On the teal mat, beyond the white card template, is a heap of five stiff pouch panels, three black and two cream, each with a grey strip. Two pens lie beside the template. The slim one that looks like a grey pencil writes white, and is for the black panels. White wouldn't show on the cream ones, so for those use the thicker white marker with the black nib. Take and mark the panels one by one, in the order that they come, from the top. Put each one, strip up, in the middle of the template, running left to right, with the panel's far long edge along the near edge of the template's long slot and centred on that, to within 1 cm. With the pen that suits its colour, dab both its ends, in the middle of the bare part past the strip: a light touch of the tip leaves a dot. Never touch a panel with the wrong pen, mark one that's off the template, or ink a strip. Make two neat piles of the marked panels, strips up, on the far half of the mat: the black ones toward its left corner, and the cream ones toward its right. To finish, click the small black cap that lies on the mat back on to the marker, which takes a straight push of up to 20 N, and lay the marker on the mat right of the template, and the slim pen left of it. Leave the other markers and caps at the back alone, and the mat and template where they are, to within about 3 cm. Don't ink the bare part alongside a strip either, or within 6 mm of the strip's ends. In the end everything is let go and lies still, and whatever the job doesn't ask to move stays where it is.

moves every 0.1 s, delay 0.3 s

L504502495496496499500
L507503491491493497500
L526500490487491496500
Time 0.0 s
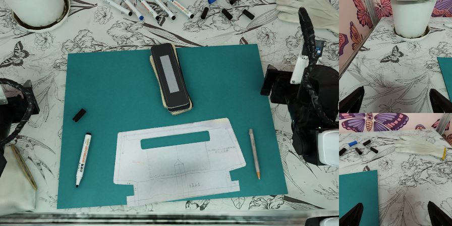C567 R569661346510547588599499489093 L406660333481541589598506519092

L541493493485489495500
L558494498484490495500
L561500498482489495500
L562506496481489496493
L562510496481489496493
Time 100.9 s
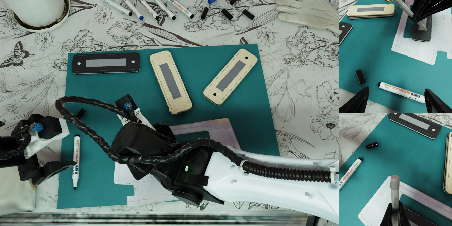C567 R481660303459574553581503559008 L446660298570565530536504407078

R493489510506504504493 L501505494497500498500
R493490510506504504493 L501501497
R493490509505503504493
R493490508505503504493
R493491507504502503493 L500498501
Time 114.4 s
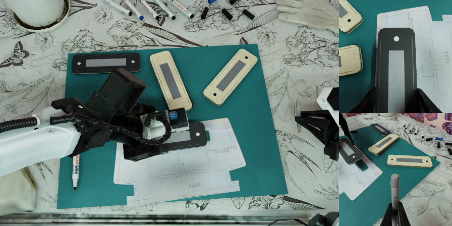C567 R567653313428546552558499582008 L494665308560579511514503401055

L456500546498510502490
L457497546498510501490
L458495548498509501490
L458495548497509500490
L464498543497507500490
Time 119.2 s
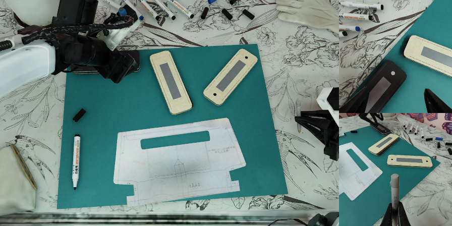C567 R567653313428546552558499582008 L473663354542579544573498432077

L506503490500440500500
L506504489500440502500
L510500488501444503500
L514495487503448503500
L516496492505460503500
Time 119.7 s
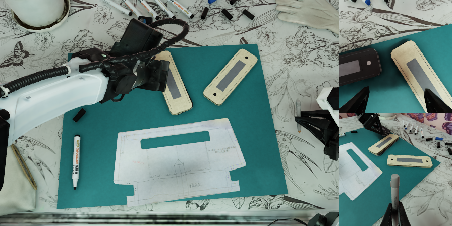C567 R567653313428546552558499582008 L486666346513583555599494486077

L515500495505471503500
L503503500505482504500
L497503505505490505500
L489498507506493505500
L491493509507495504500
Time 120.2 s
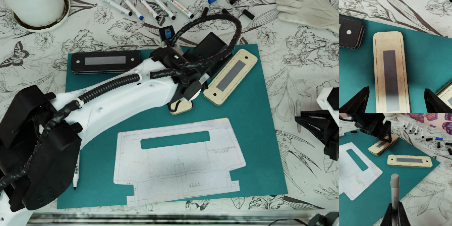C567 R567653313428546552558499582008 L503668342491584554596492528077

L491490510507495503500
L491491509507496503500
L492491509507496503500
L491491509507496503500
L492491509506496503500
L494492507505497502500
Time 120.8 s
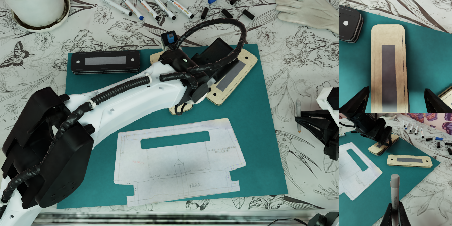C567 R567653313428546552558499582008 L503670341488584553595494532077

L496494505504498502500
L497495504
L499496502
L500497501
L501498501
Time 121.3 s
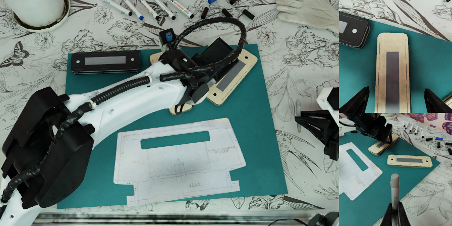C567 R567653313428546552558499582008 L501668343484581556594495534077

L501498500
L501498500
L501498500
L501498500
L501498500
L501498500
L501498500
L501498500
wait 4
L500504500499500500500
L499509500498500501500
L498514500497500502500
L498519498496500503500
L497522496496500503500
L497526494495501504500
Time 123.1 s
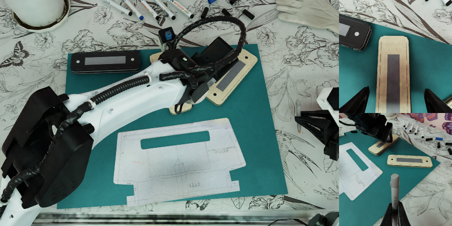C567 R567653313428546552558499582008 L501668344483580557594495535077

L496527493495501505500
L496527494495501505500
L496526494495501504500
L496524494495501504500
L496523494495501504500
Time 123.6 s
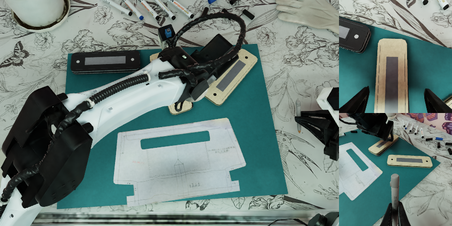C567 R567653313428546552558499582008 L501667345483580558593494535077

L497523494495501504500
L497521494496501504500
L497515495497500503500
L498506497
L499501497
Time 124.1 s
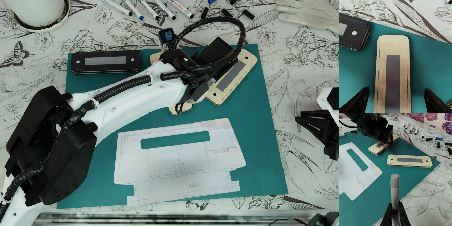C567 R567653313428546552558499582008 L500671344482581556594497535077

L499501498
L499501498
hold
hold
L500500499500500500470
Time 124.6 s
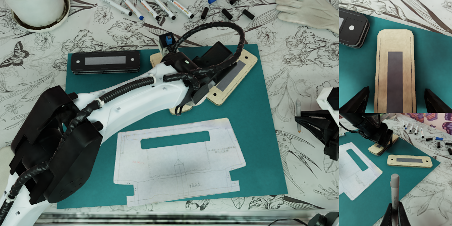C567 R567653313428546552558499582008 L500673343481582554594499535077

L500500499500500500470
L500500499500500500484
L500500499500500500493
L500500499500500500493
L500500500500500500493
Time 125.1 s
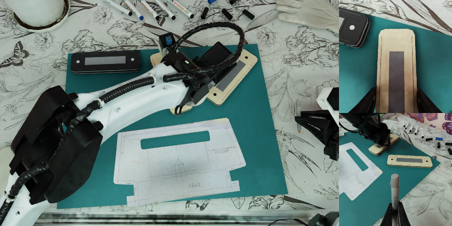C567 R567653313428546552558499582008 L500673343480582554594499535055

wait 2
L505480504503501496490
L510459508507503492490
L517443507511511489490
L523427507515518486490
L527425499517531487490
L529430492518541489490
L527449479516548494490
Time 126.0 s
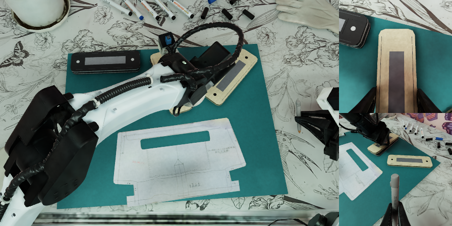C567 R567653313428546552558499582008 L499671342484582556595498531055

L527462473515552497490
L527471470515553498490
L526473469515553498490
L526472469515553496490
L526471468514554495490
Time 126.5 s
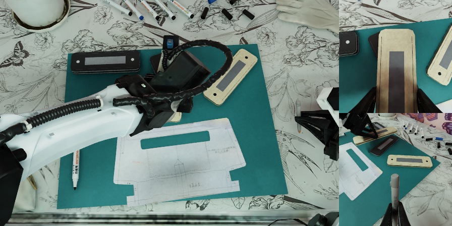C567 R567653313428546552558499582008 L500661332514578561599495484055

L524471468514554494490
L522474466513554494490
L518476467512552494490
L515478467512551494490
L514480468510545493490
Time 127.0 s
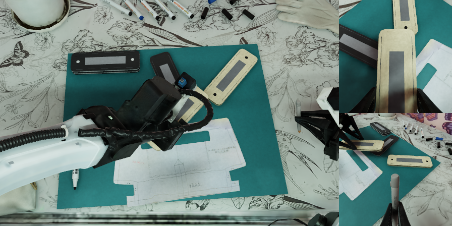C567 R567653313428546552558499582008 L501664315543579543570500429055

L511483467508539494490
L509495475503526496490
L507507482500517499490
L507512490498509499490
L506517494497506500490
